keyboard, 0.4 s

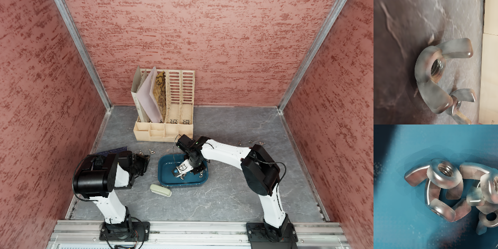R 32 856 408, -10 99 10, -50 -14 86, 7. L -204 880 479, 35 55 75, 22 -83 51, 15. Camera 896, 0 78 63, 100 0 0

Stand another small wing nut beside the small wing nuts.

R> d56 r47 w13 k11 e29 l3 x3 L> a6 r44 s4 i2 q1
